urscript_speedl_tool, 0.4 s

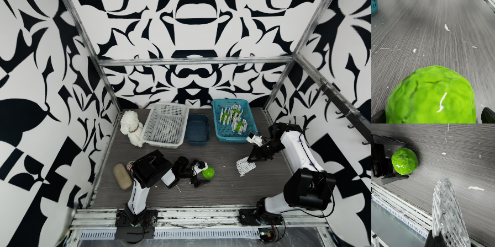R 320 730 353, -52 85 -7, 83 53 16, 3. L 113 887 346, 92 36 12, 14 -2 -99, 90. Camera 907, 0 78 63, 100 0 0

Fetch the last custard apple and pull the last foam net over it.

speedl(in_tool([0.000, 0.000, 0.000, 0.00, 0.00, 0.00]), a=5) # right
rq_move(255) # right
speedl(in_tool([0.002, -0.003, 0.000, 0.00, 0.00, 0.00]), a=5) # left
rq_move(0) # left
